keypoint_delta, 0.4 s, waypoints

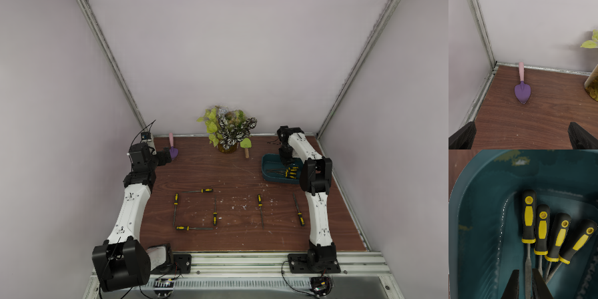R 337 847 606, 19 98 0, 1 0 -100, 15. L -318 622 525, -13 44 89, 99 -1 15, 93. Camera 897, -1 76 65, 100 2 0

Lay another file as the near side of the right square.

R501536499495501494496500503 L500500500500500500500500500
